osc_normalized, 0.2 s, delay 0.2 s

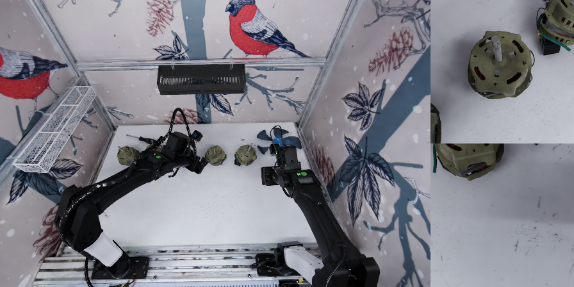R 290 -279 186, 57 5 -82, 8 -100 0, 64. L 373 18 198, 57 -45 -69, -61 -79 1, 91. Camera -121 -56 880, 64 0 -77, -2 -100 -1

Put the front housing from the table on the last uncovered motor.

[0.000, 0.000, 0.000, 0.000, 0.000, 0.000, -0.39, -0.028, 0.023, 0.010, 0.000, 0.000, 0.000, -1.00]
